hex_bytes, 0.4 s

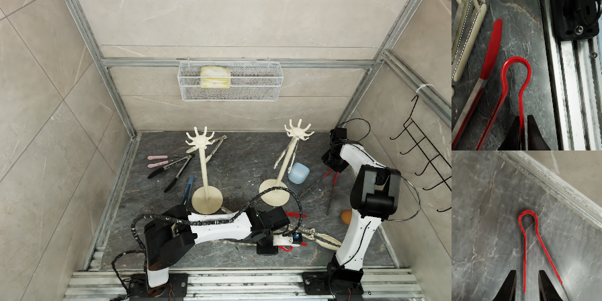R 521 813 584, 37 89 27, 62 -1 -79, 25. L 182 816 225, 43 90 -7, -11 -2 -99, 8. Camera 886, 1 77 64, 100 -1 0

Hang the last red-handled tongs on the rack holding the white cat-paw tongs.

800800800800800800BB98087F87FF7FB8097FFFFF
